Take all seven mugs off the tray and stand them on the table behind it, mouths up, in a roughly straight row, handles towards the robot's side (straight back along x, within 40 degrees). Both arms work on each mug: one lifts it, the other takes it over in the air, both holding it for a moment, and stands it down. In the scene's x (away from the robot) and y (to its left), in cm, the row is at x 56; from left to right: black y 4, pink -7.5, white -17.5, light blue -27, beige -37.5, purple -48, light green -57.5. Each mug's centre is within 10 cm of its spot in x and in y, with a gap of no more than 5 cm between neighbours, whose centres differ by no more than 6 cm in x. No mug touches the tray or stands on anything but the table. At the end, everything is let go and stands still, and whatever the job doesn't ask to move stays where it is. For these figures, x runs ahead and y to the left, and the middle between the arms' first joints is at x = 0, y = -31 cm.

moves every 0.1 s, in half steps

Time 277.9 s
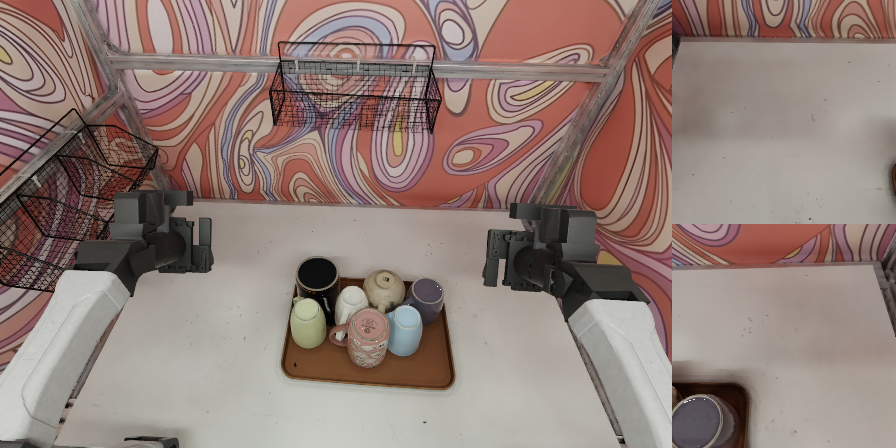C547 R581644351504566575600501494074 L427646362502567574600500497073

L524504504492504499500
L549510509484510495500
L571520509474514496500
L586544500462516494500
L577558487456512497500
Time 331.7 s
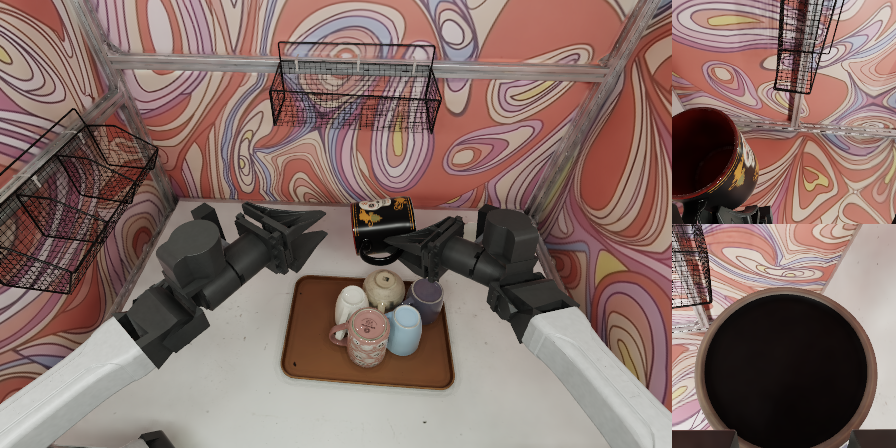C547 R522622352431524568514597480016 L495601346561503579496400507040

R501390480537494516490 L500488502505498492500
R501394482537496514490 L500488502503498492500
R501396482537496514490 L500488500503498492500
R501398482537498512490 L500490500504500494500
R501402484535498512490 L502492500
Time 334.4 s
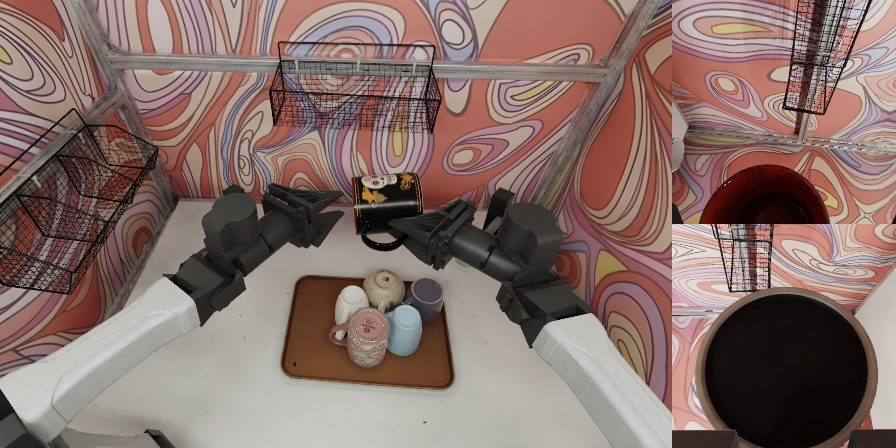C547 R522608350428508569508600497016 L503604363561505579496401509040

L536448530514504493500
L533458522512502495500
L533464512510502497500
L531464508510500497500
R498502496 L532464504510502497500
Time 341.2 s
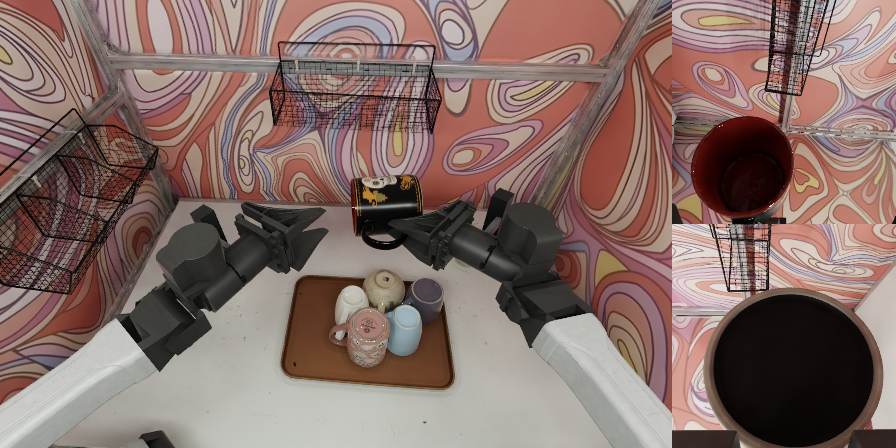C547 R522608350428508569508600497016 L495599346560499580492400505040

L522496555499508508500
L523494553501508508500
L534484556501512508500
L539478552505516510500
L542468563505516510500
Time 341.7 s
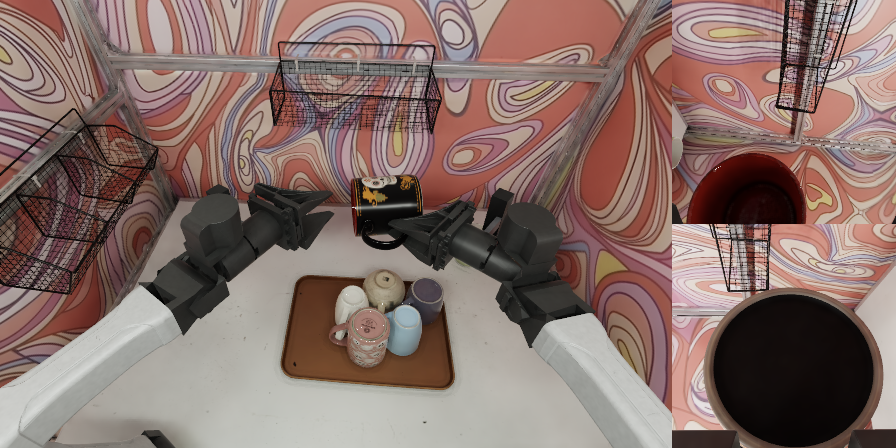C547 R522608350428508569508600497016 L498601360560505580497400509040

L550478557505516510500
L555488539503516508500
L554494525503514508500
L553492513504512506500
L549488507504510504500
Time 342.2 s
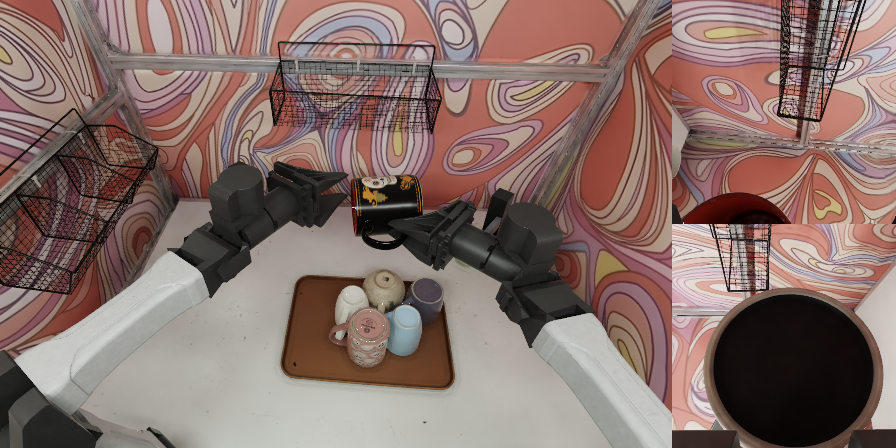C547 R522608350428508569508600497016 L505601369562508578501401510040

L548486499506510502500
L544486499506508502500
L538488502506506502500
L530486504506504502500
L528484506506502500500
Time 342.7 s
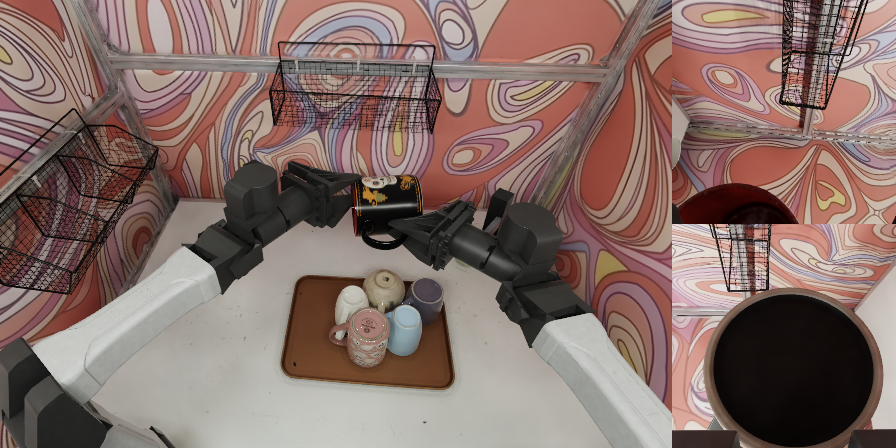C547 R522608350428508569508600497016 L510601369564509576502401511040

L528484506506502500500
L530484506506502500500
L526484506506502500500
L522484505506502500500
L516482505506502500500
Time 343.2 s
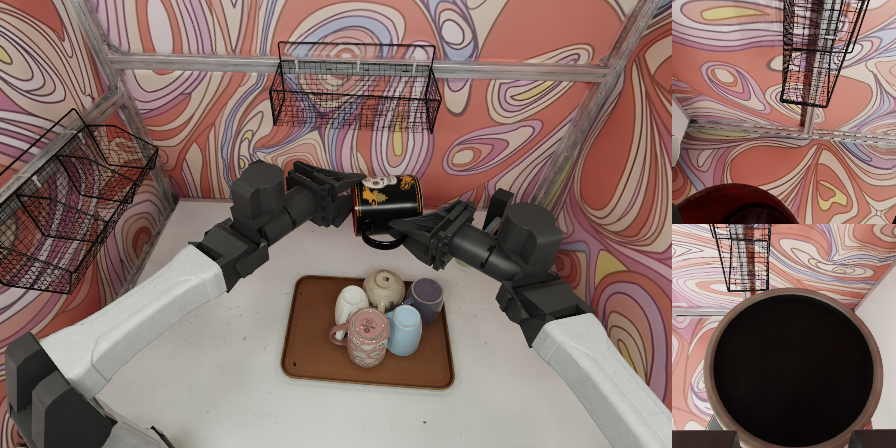C547 R522608350428508569508600497016 L512601369564509576502401511040

L516482503506502500500
L516482503506502500500
L516484503506502500500
L514488503
L508494501
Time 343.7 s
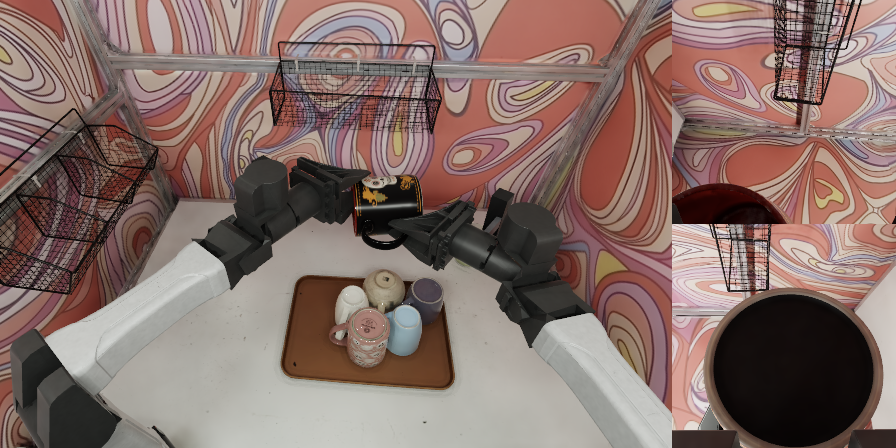C547 R522608350428508569508600497016 L514600369565508576502400509040

L504496502
hold
L500496500
L500494500
L500496500
L500496500
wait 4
L500496500502500500460
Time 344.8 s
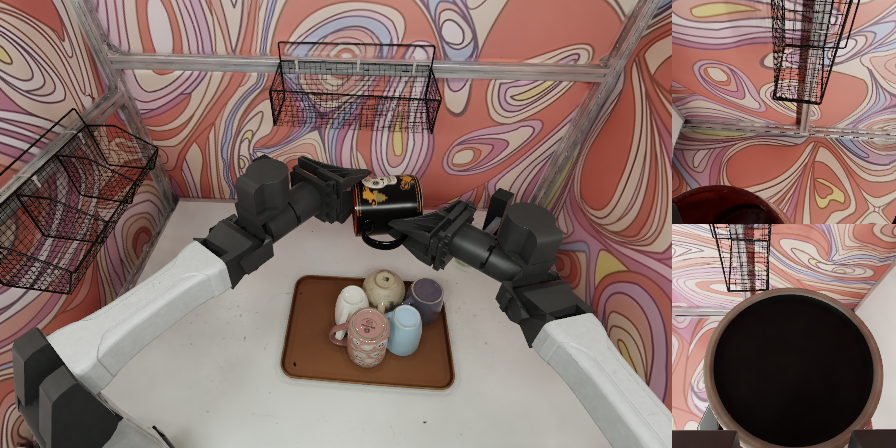C547 R522608350428508569508600497016 L514599370565508576502400508033

L500498500500500500460
L500498500500500500474
L500504500500500500492
L500504500500500500492
L500504498500500500492
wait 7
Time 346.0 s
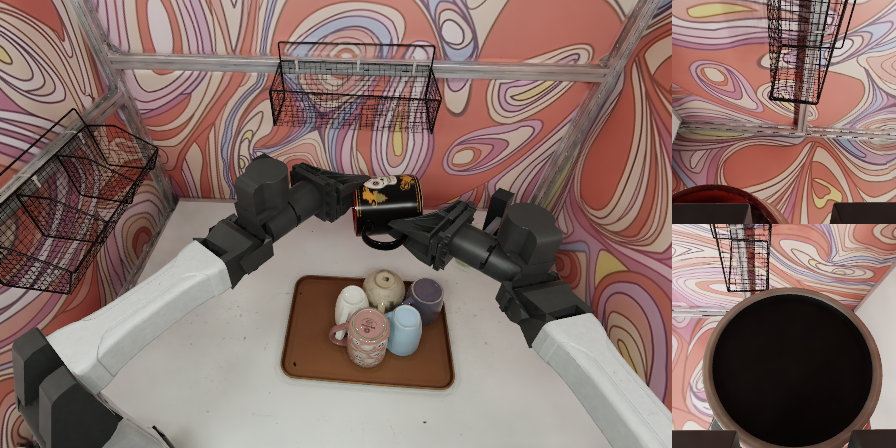C547 R522608350428508569509600497016 L514599370565507576501400507008

hold
hold
hold
hold
R500498498498500500518
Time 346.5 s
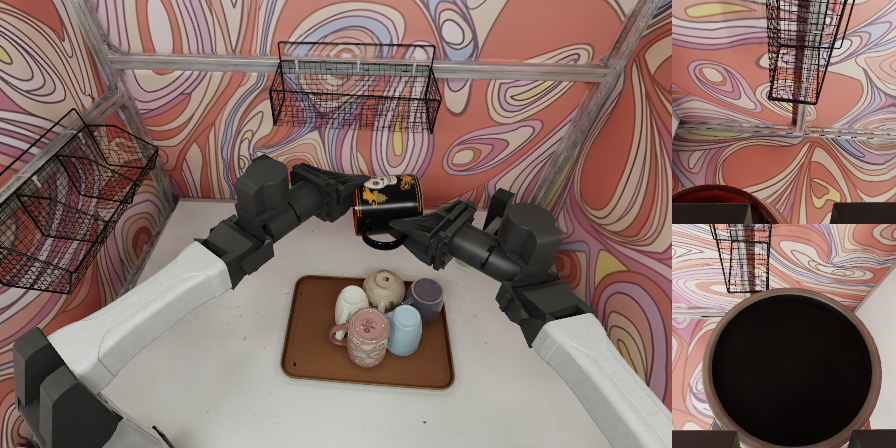C547 R522608350428508569509600497016 L514599370565506576501400507008

R500498498498500500518
R500498498498500500517
L498494500
L498492500
L498492498
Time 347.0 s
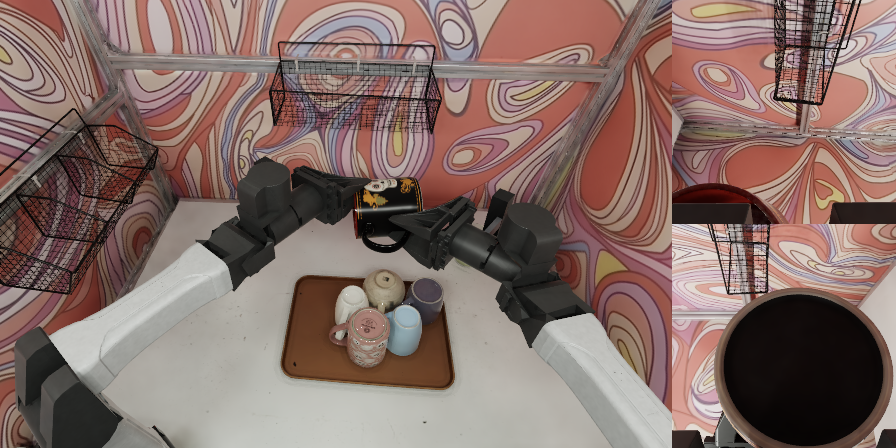C547 R522608350428508569508600496034 L514600370565507576501400508008

L498490498
L498492498
L498492500
R515498489 L498492498
R529498478 L498492500
R550498463 L498492500
R569498451502500496500 L498490498
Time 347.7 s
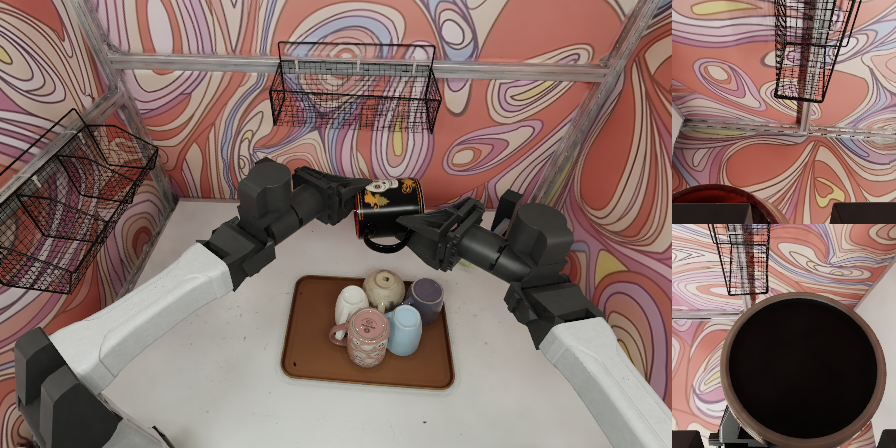C547 R526607348429508570507600496034 L515600369565507576501400508008

R558512464499500488500 L493506514503498510492
R537532482493498480500 L484526533505494520492
R501558512482494471540 L474550556506488532493
R478592535469494462540 L465542572510486529493
R475614544462494464528 L470502560517488517493
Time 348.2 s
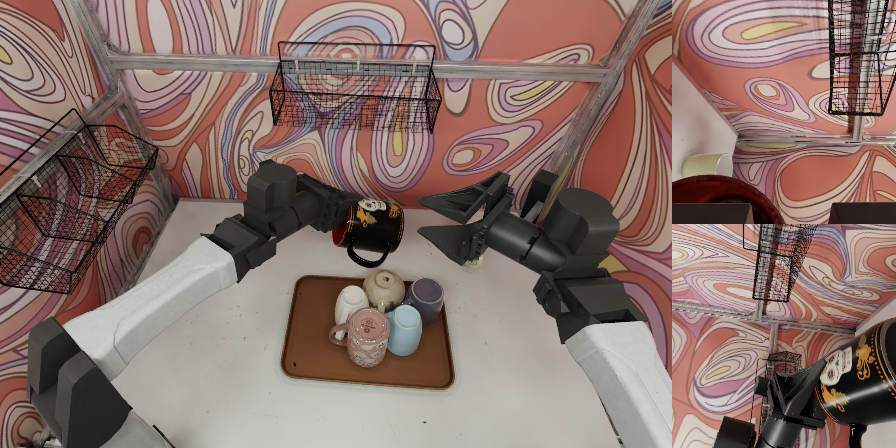C547 R531599348429508570518598507071 L511616375560526576526404512008

R469642544455496459506 L468474558523488515493
R473648540455498455500 L466458560527488512493
R476632534461500456500 L470448556529490508493
R480632525463498454500 L462462563527488510493
R481638519463498450500 L458480567523488517493
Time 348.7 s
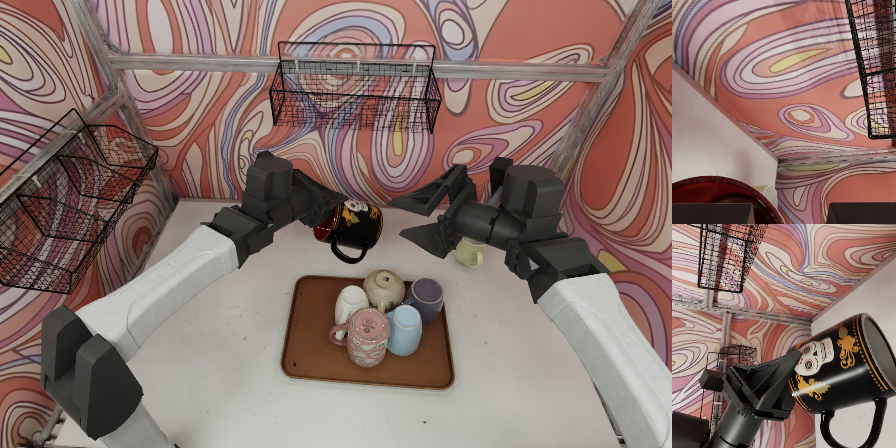C547 R524609356431527567537593500075 L504623384551533579544411508007

R483632515465496454500 L464482562521490515493
R485638509465494452500 L458488565521490517493
R488642503463494448500 L454488565521490521494
R490636499465494452500 L458478561521492517494
R489636491465490450500 L452480563521492519494
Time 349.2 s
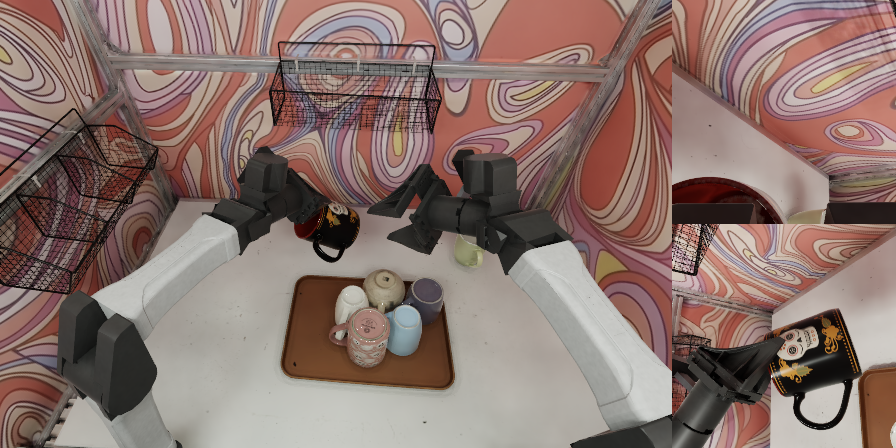C547 R518618360435544562555584498075 L495633392542542581562422508006

R493638484465490448500 L448484563521492521494
R495632484467490450500 L452482561521492519494
R499632478467488448500 L448488561520492523494
R502634474466486446500 L444494562518494525494
R504628474467486448500 L448490558518494523494
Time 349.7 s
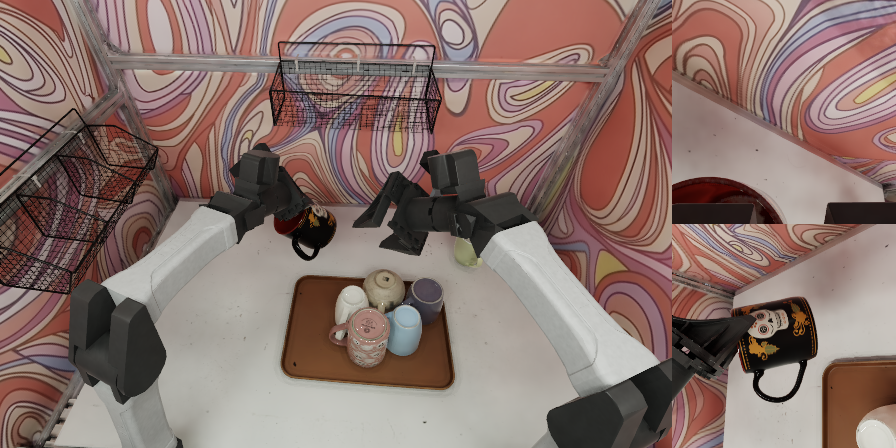C547 R514627362442559556571571500075 L484641399532549581577437507006

R506628468467484448500 L440494558516494525494
R508628463466482446500 L436498558514496527494
R512622461469482448500 L439494556514496525494
R513620457469480448500 L433498554514496527494
R515618455468480446500 L429504553512498529494
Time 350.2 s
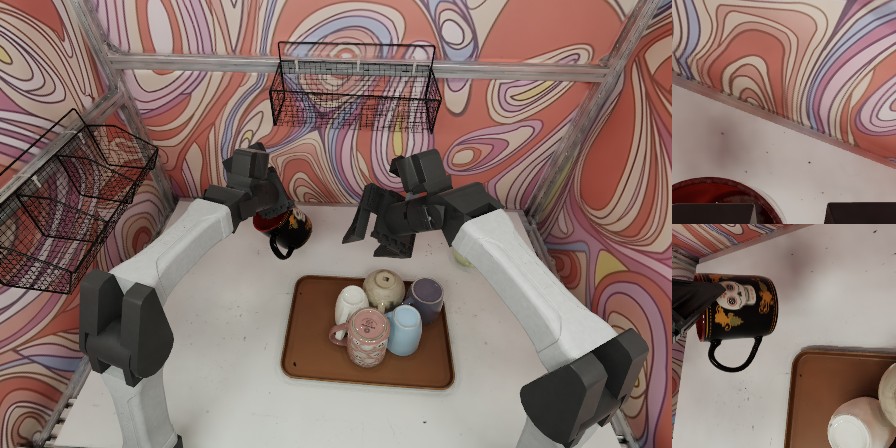C547 R511636361449571549583556506075 L472649405523556580588454507006

R517614455469480448500 L435502550512498527494
R519612453470480446500 L429504551510498529494
R523612448468478446500 L423506549508498532494
R525606450470478446500 L427504545508500532494
R527604450470476446500 L423506543508500532494
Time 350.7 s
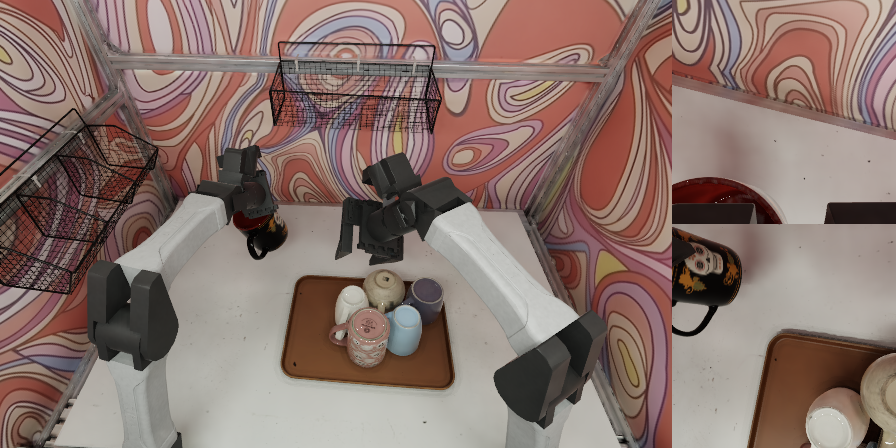C547 R508643359458581542591539515075 L459657410513563576596473506006

R531604446470476446500 L417510541506502534494
R533600446470476446500 L420510539504502534494
R533594446471478448500 L424506537504502530494
R535584450471480452500 L434500532506500528494
R537578452471482456500 L444494530508500524494
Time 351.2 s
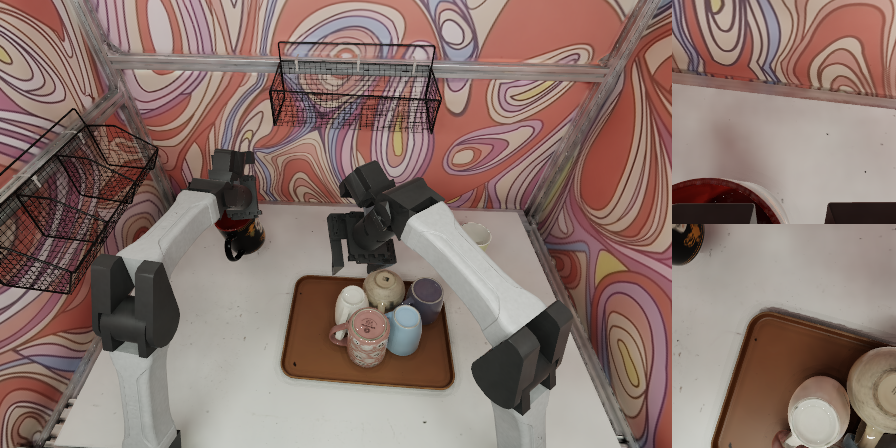C547 R507650357468588535594524525075 L446664412505569572599490502006

R537574454473484460500 L452490529509500519494
R537572454473486462500 L458488531509498515494
R533568454474488466500 L464484530511496513494
R531566458474490468500 L466484530511496511494
R531564458474490468500 L468482528511496511494
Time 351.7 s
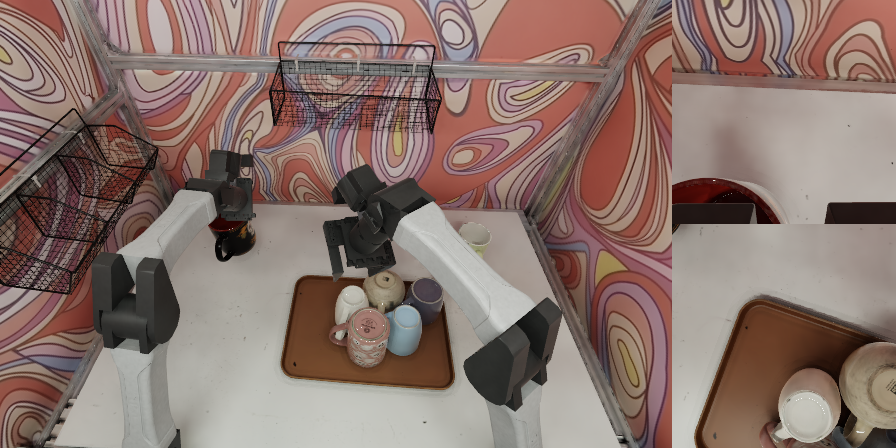C547 R508652355473590533594518529075 L442666412503572570600497499006

R531564460476490467500 L468484528511496511494
R531564458476490467500 L466484528511496511494
R531564458474490468500 L466484528511494509494
R531562460474492470500 L470482528510494507494
R532560462474494472500 L476478528512492507494
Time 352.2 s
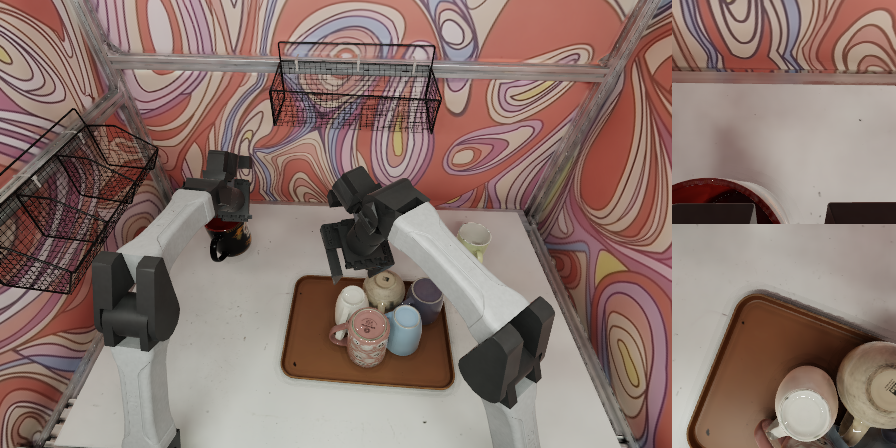C547 R508653355475592532594515532075 L439667412501573569600501497006

R532558462476496473500 L480476527512492505494
R532556462476496473500 L484476527514492505494
R530556462476496473500 L484476529514494505494
R528552464476496477500 L484476529514494505494
R524542468481496481500 L486476527514494503494
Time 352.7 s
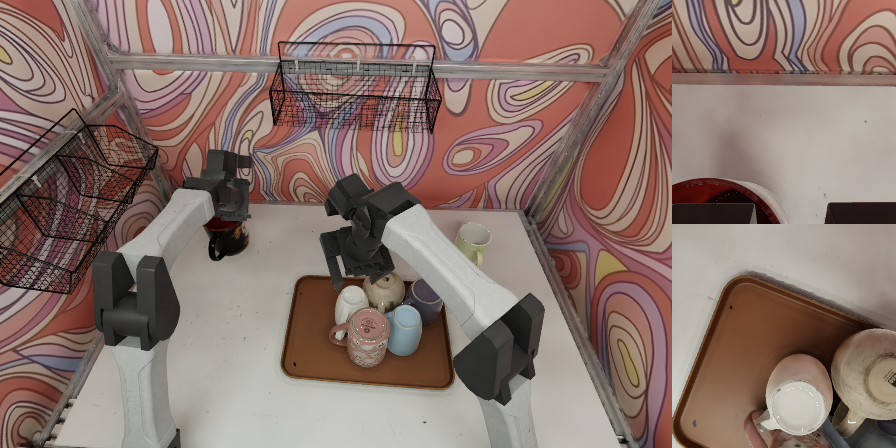C547 R509658353482595526594510532075 L438667413499572569600502498006

R520524475487498487500 L490480525512494501494
R513508485493500492500 L493484520510496501494
R504500494 L497488516508498499494
L501492510
L502498504
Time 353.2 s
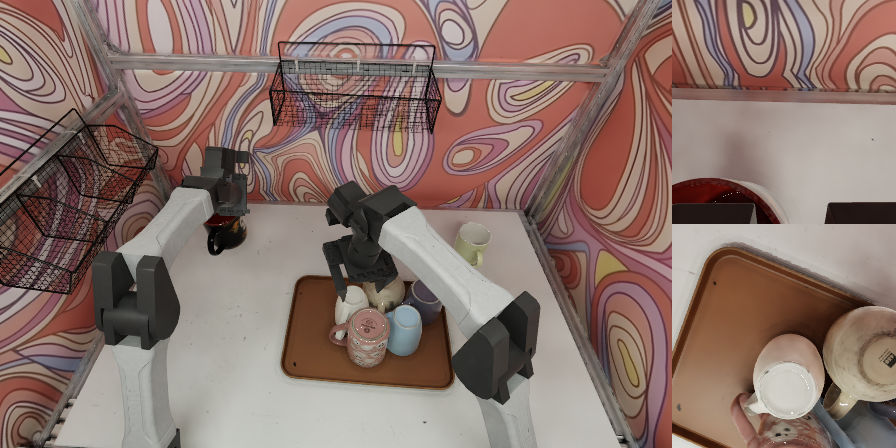C547 R512660350487597521594506533075 L436664416497569573600504501006

R496498502
R498498502
R498498502 L502502498
R498498502 L502502498
R498498502 L502502498
R496498502 L502502498
R496498504 L502502498
R496496504 L502502498
R496496504 L502502498
R491518521500500500500 L504520498496500494494
R486538537500502496500 L506536498493500490494
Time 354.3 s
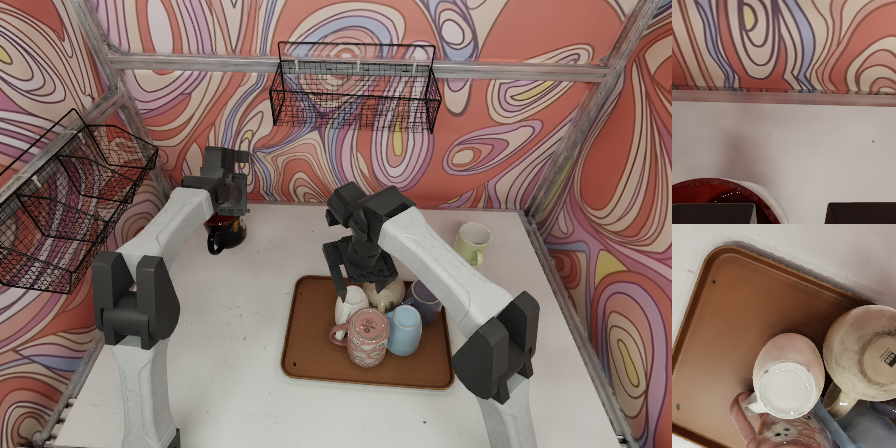C547 R512661350487597520594506533075 L436664416497569573600503501006

R486538537 L508536497493502488494
R488544539500502494500 L508544495493502488494
R492536537502502496500 L510548493493502490494
R490530539506502498500 L512550493493502490494
R494528536506504498500 L511548491493502490494
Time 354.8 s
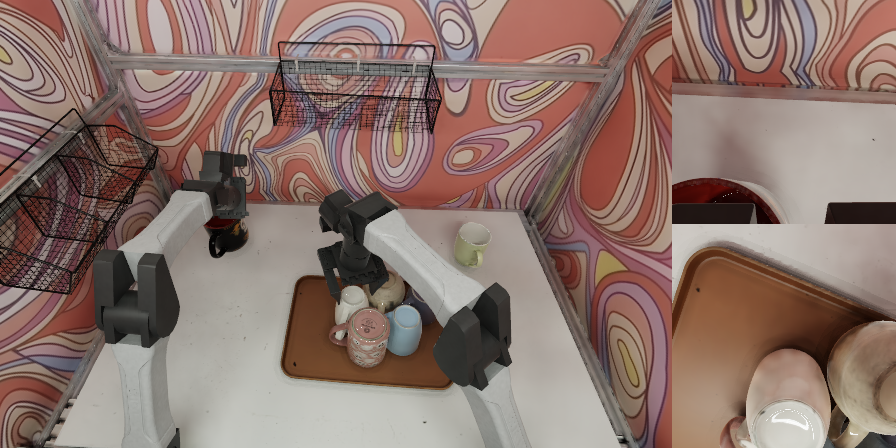C547 R510670354492598518595502532075 L436668416500569572600500501006

R496518530506502498500 L511540491493502492494
R496518528 L509538491493500492494
R496516526506502502500 L509538491494500494494
R496516524506502502500 L507542492494500494494
R497522522 L507546490494500494494
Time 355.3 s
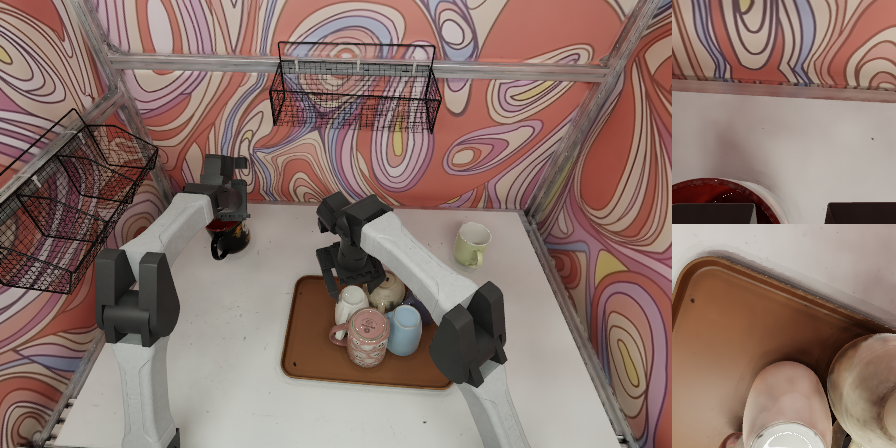C547 R509672357492598519595501532075 L437671417501569572600498501006

R499526516 L507546490492502495494
R501528514 L507546490494502494494
R501526514 L507542490494502494494
R501520514 L507536490494500494494
R501514514 L507530490494500494494
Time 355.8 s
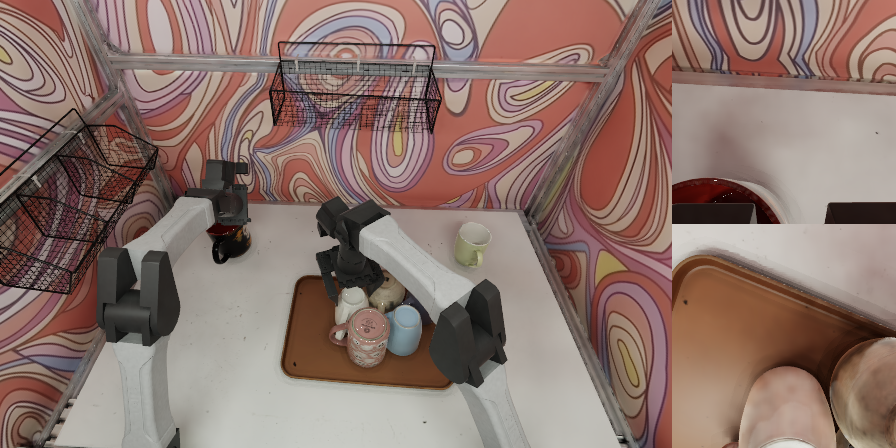C547 R509676357493598519595501532075 L436674416501570571600497501006

R501508514 L507526490496500496494
R501506514 L507526490496502496494
R503506512 L507526490494502496494
R503506512 L507526488494502496494
R503506510 L507520488494500496494
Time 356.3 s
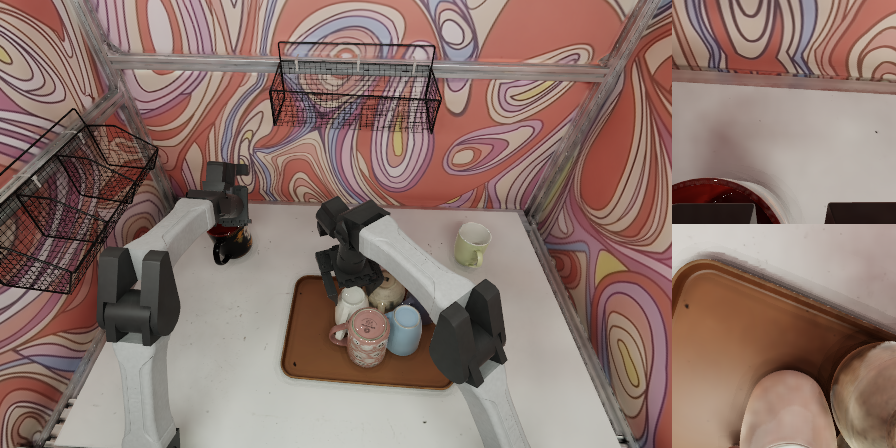C547 R508676358492598520595501532075 L437676416502570571600497501006

R500506506 L505516490
R502506504 L504508494
R502504504 L504506494
R502502502 L504506494
L504506494
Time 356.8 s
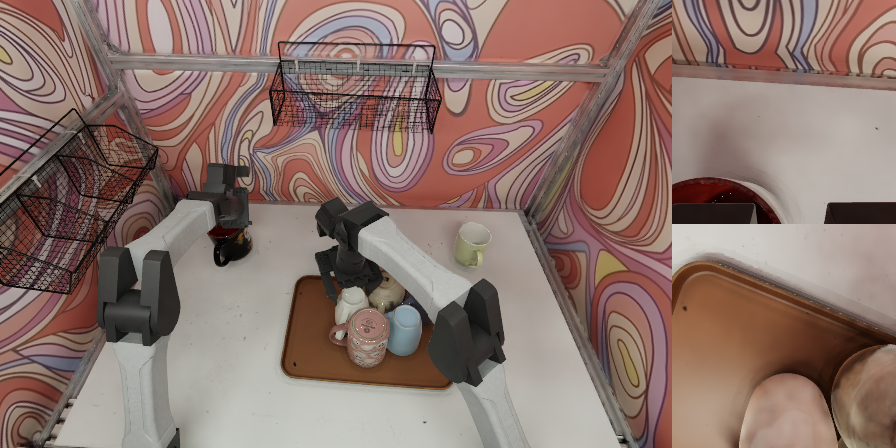C547 R508677358493598520595501532075 L437676416502571571600496501006

L504506494
R502496502 L502506494
L502506494
L502506494
L502504494
L502504494
L500504494
L500504496
L500504496
L500504496
L500504496
R500498500500500500460 L500504496498502500526
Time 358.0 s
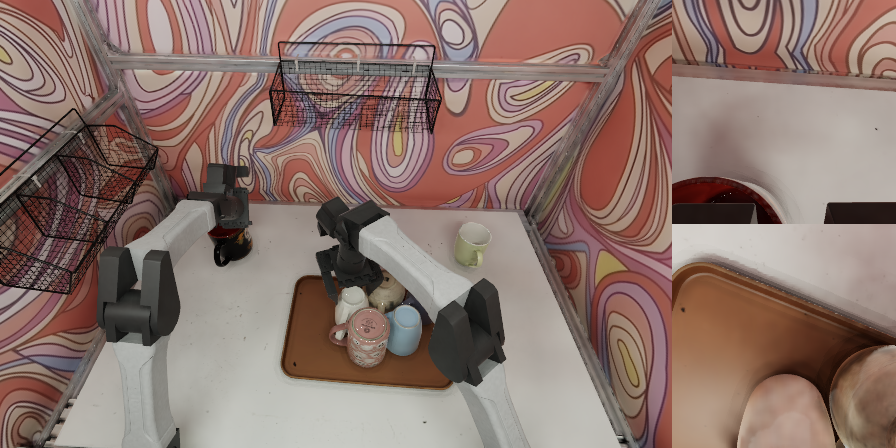C547 R509677359493598520595501531069 L437677416502571571600496501007

R500498500500500500460 L500504496498502500526
R500500498498500500460 L500504496498500500523
R500500498498500500460 L500504496
R500500498498500500460 L500504496
L498504496
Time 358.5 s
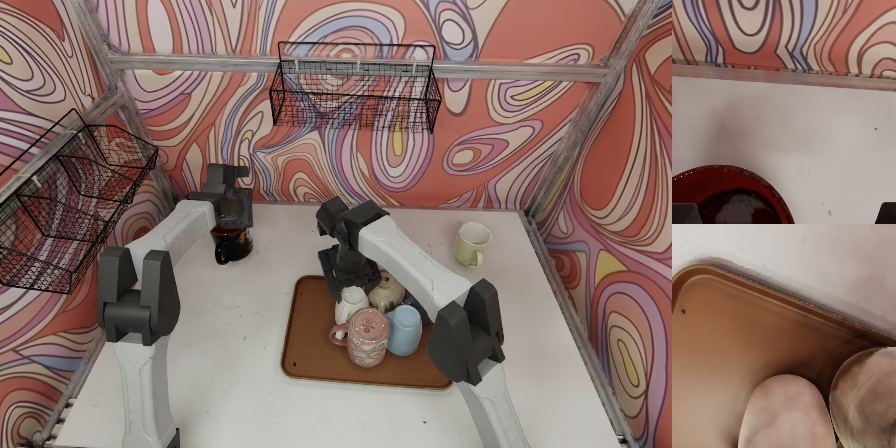C547 R508677359493598520595501531063 L437677416502571571600496501032

L500504496
L500504496
L500504496
L500502496
hold
hold
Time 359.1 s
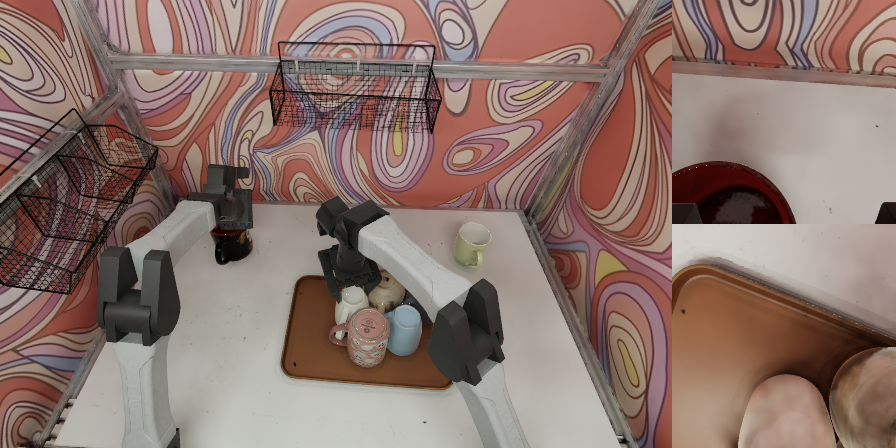C547 R508677359493598520595501531063 L437677416502571570600496501032

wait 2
R494494500500508500490 L500484496
R486488505500514500490 L497468492
R475484510500524502490 L497444490
R465482510500534502490 L499418490
R462474508504534506490 L500390494508502499500
